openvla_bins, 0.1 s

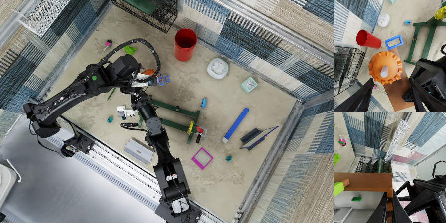R -139 -101 977, -48 -87 -7, -16 17 -97, 9. L -104 -131 945, 45 -14 88, -7 98 19, 73. Camera 1189, 0 -18 -98

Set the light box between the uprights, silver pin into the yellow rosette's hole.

128 128 128 128 128 128 0 128 128 128 128 128 128 209
